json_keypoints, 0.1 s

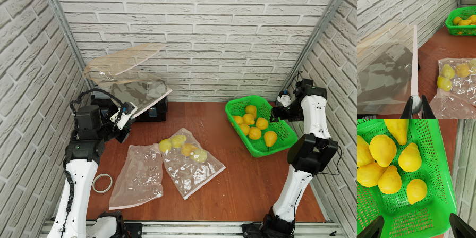R 460 -443 179, 26 0 -96, 5 -100 1, 90. L 330 242 331, 78 -46 -42, -61 -72 -33, 10. Camera -120 64 895, 63 0 -78, 0 -100 1
{"right": {"points": [428.0, -443.1, 294.8, 456.7, -387.9, 178.4, 462.5, -497.7, 179.7]}, "left": {"points": [236.6, 297.3, 381.6, 321.1, 230.7, 326.3, 339.3, 252.4, 336.2]}}

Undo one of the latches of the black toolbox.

{"right": {"points": [426.4, -442.8, 292.3, 452.9, -385.3, 176.2, 458.8, -496.5, 175.8]}, "left": {"points": [236.7, 297.3, 381.6, 324.1, 234.3, 327.7, 336.2, 248.8, 334.2]}}
